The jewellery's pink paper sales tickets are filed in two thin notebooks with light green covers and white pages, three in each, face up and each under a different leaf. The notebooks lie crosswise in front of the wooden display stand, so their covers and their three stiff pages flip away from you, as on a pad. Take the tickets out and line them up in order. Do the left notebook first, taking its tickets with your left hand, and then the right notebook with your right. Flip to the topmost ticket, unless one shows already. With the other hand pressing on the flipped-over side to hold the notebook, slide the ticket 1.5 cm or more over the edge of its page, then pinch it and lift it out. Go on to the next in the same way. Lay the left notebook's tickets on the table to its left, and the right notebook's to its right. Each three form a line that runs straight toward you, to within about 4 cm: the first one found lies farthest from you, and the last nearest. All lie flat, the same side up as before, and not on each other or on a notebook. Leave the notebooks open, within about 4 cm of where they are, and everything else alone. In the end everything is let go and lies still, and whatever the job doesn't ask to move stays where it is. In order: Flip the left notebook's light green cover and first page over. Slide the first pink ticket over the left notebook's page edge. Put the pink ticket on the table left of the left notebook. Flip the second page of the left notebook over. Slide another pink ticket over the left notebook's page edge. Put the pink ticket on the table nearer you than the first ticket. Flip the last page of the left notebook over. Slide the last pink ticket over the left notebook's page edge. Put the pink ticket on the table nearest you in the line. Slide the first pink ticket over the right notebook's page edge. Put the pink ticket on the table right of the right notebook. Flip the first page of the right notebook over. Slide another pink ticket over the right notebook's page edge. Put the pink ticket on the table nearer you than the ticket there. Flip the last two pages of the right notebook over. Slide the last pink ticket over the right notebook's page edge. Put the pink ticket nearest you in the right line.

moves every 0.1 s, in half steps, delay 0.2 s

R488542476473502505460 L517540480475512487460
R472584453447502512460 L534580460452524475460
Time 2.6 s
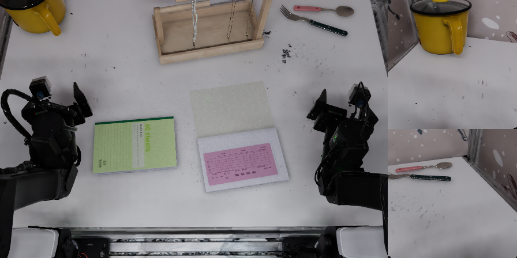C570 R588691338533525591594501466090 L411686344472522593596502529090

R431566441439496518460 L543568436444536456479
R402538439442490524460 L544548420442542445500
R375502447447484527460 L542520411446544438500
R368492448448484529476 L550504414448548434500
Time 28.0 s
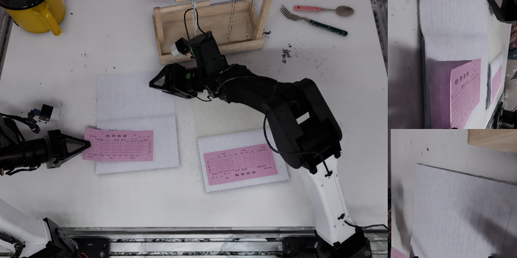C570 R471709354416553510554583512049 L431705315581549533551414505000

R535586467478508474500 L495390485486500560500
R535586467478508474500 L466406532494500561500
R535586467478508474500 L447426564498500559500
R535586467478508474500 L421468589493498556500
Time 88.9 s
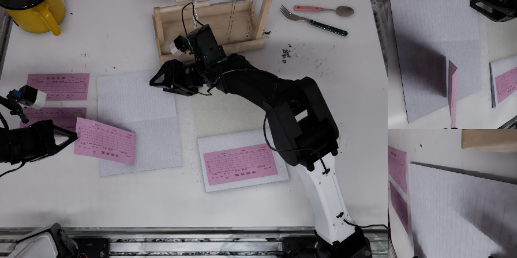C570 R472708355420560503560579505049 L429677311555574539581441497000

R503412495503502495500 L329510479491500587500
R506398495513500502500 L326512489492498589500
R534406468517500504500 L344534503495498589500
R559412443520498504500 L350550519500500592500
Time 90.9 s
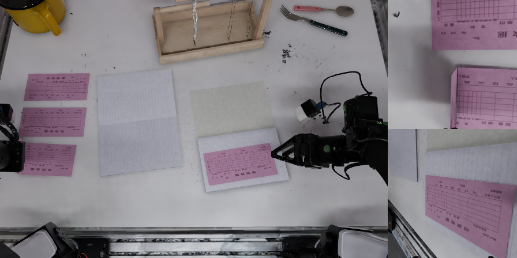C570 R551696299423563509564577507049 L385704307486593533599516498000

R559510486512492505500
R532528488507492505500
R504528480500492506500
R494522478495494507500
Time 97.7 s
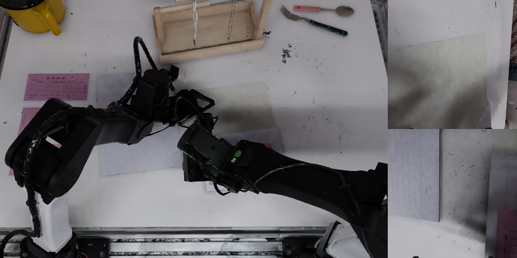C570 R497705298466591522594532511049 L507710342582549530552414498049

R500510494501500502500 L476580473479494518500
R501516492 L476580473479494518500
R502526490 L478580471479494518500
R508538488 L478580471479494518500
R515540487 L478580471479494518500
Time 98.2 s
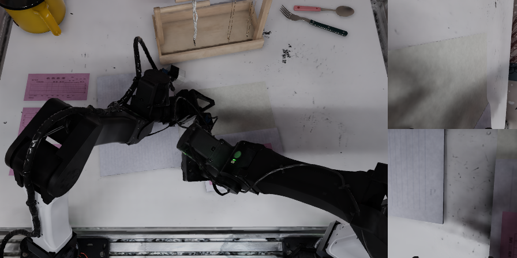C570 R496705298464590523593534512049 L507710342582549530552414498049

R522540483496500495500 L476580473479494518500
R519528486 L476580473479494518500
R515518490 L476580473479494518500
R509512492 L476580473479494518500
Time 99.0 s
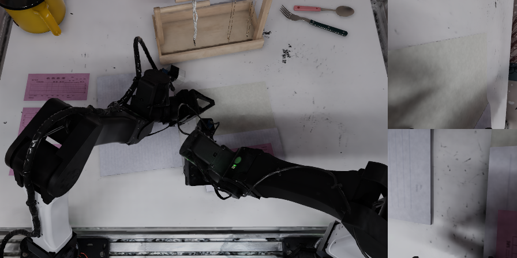C570 R497710297465591523594533511049 L507710342582549530552414498049

R511510491 L476580473479494518500
R512510492 L476580473479494518500
R512510492 L476580473479494518500
R511510491 L476580473479494518500
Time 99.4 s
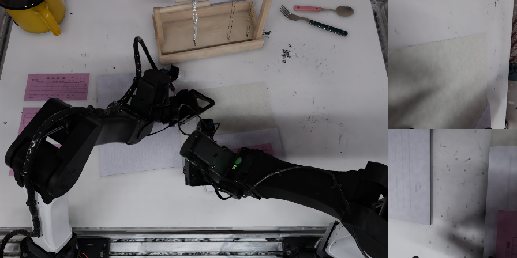C570 R497710297464591523593534511049 L507710342582549530552414498049

R519510497496498495500 L476580473479494518500
R528510502496496495500 L476580473479494518500
R544510505496496495500 L478580471479494518500
R557510501496494495500 L478580471479494518500
R568512499496496493500 L478580471479494518500
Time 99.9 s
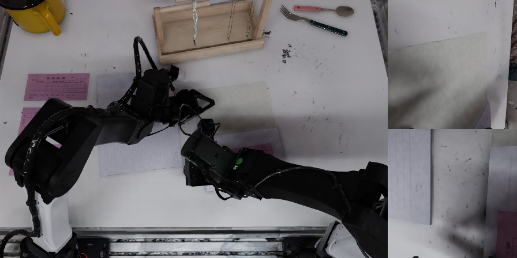C570 R497710297463590523593535512049 L507710342582549530552414498049

R570512495495494491500 L476580473479494518500
R564512495495496491500 L476580473479494518500
R561512495492498491500 L476580473479494518500
R552514487491498489500 L476580473479494518500
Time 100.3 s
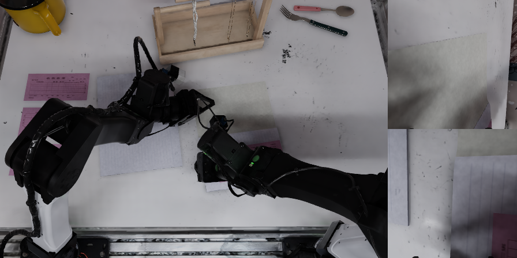C570 R505710299462589525593536512049 L507710342582549530552414498049

R544516481490498488500 L476580473479494518500
R535500473487498485500 L476580473479494518500
R529482467486498483500 L478580471479494518500
R515452471487490498500 L478580471479494518500
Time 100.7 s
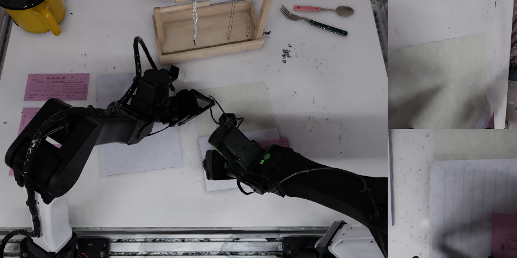C570 R509710300463589525593535512049 L507710342582549530552414498049

R497426484493484514500 L476580473479494518500
R512418487493474538500 L476580473479494518500
R538426486492466552500 L476580473479494518500
R591444483489466560500 L478580471479494518500
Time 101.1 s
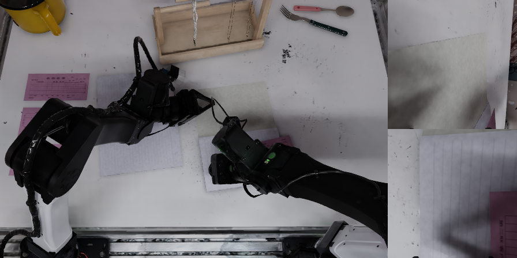C570 R512704296461591518592537513049 L507710342582549530552414498049

R618460472487464564500 L478580471479494518500
R628460477492468567500 L476580473479494518500
R623454481498470571500 L476580473479494518500
R613466493501476568500 L476580473479494518500
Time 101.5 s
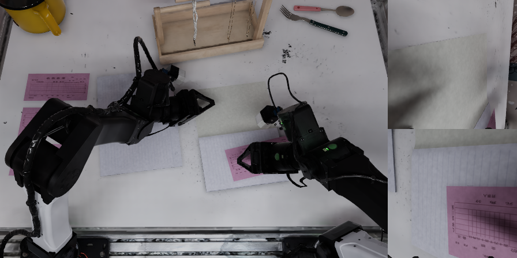C570 R532700300442580514582557510049 L507710342582549530552414498049

R607474511501484565500 L478580471479494518500
R588476522506490559500 L476580473479494518500
R572482522508494549500 L476580473479494518500
R543480516509498537500 L476580473479494518500
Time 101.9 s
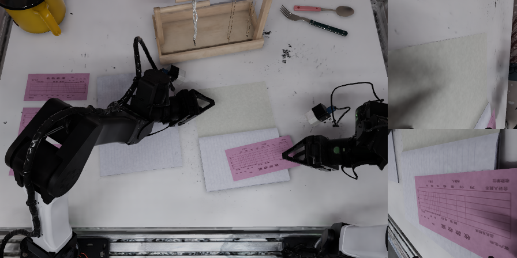C570 R556702303423563508564577502049 L507710342582549530552414498049

R526478515506500529500 L478580471479494518500
R508472509506502522500 L478580471479494518500
R499468508504502517500 L476580473479494518500
R497468505503504516500 L476580473479494518500
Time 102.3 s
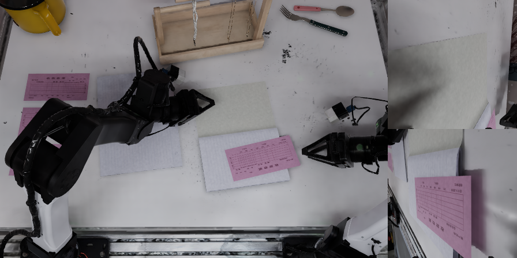C570 R566704305415552508553585504049 L507710342582549530552414498049

R495470507500506516500 L476580473479494518500
R497472508499506514500 L478580471479494518500
R495472507499506514500 L478580471479494518500
R497476505499506511500 L476580473479494518500
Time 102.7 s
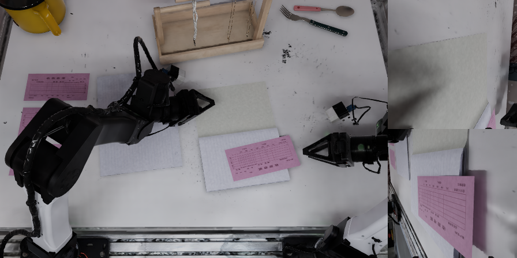C570 R566704305414551507551586506049 L507710342582549530552414498049

R496482501498504510500 L476580473479494518500
R496490498497502505500 L476580473479494518500
R497496500 L478580471479494518500
L476580473479494518500
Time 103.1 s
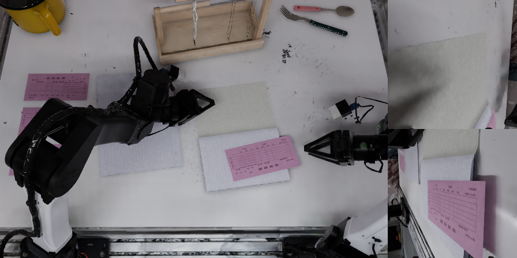C570 R565701306412546510547588505049 L507710342582549530552414498049

L476580473479494518500
L476580473479494518500
R497514505 L478580471479494518500
R494526508 L478580471479494518500
R492538515 L476580473479494518500
R487546519 L476580473479494518500
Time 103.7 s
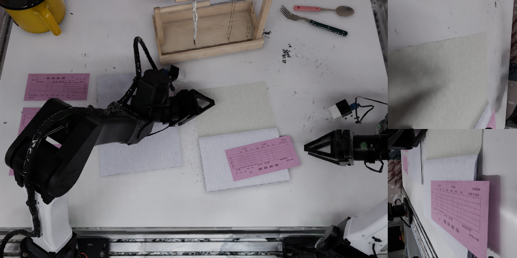C570 R565701307411545510545589503049 L507710342582549530552414498049

R483546520 L476580473479494518500
R482546519 L478580471479494518500
R479532510 L476580473479494518500
R476522502 L476580473479494518500
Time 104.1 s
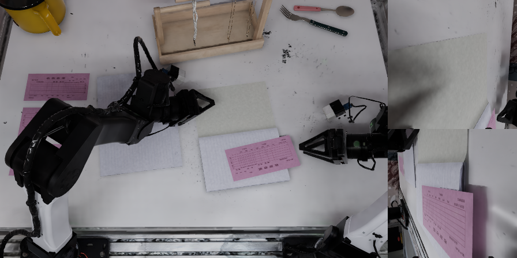C570 R564706309411545509546589503049 L507710342582549530552414498049

R473512499 L476580473479494518500
R473508499 L478580471479494518500
R476506500506500495500 L478580471479494518500
R477508498506498492500 L478580471479494518500
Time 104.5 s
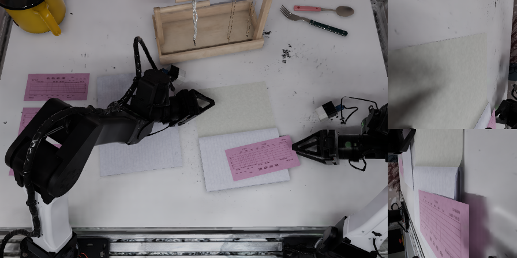C570 R559709309410543509543590501049 L507710342582549530552414498049

R479508500506498492500 L476580473479494518500
R479508500506500492500 L476580473479494518500
R487508500506500492500 L476580473479494518500
R496508501506500492500 L476580473479494518500
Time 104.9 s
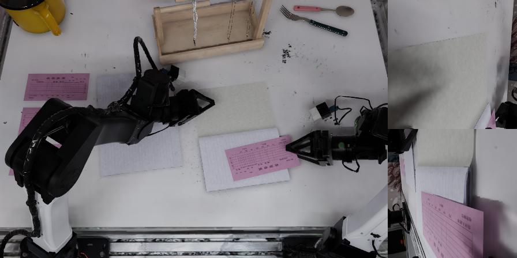C570 R556709309410543509543590501049 L507710342582549530552414498049

R500508503506498492500 L476580473479494518500
R501508502506498492500 L478580471479494518500
R501506502506498492500 L478580471479494518500
R501506502506498492500 L478580471479494518500
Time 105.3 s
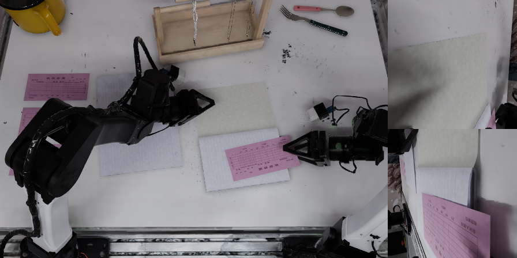C570 R555709309410543510543590501049 L507710342582549530552414498049

R501508502506498492500 L476580473479494518500
R501508502505498493500 L476580473479494518500
R502506499503498495500 L476580473479494518500
R502506499 L476580473479494518500
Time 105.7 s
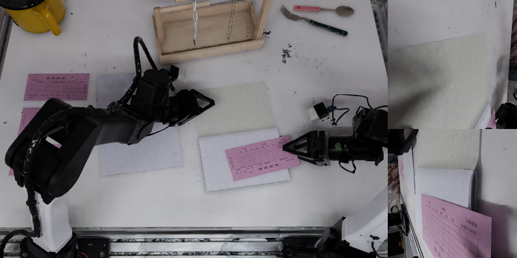C570 R555709309411544511545589503049 L507710342582549530552414498049

R502506499 L476580473479494518500
R502506499 L476580473479494518500
R502506499 L478580471479494518500
R503502497499498498460 L478580471479494518500
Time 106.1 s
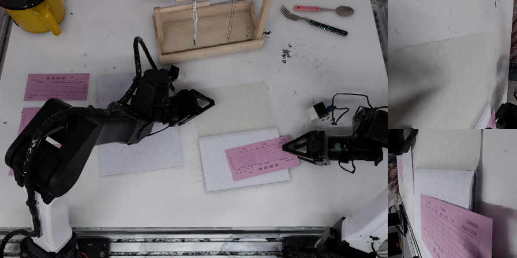C570 R555709309411545511545589503049 L507710342582549530552414498049

R505500496499498498460 L478580471479494518500
R505492496497500503469 L476580473479494518500
R503484497498500507490 L476580473479494518500
R504482502498502507500 L476580473479494518500
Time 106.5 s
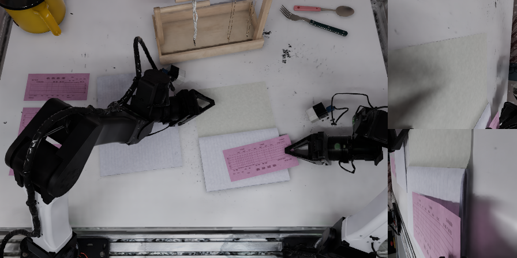C570 R555710309413548510548587504006 L507710342582549530552414498049

R508488501 L476580473479494518500
R508488501 L476580473479494518500
R510488502 L478580471479494518500
R512480508490512495500 L478580471479494518500
